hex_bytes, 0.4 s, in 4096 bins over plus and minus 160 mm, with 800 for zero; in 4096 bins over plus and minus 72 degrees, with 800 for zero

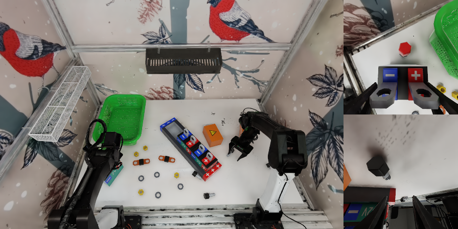R 326 829 409, -31 90 -31, 71 0 -70, 46. L -315 770 333, -46 86 22, 46 2 89, 90. Camera 887, 0 77 64, 100 0 0

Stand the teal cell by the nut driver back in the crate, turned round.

8008008008008008007EB800800800800800800001
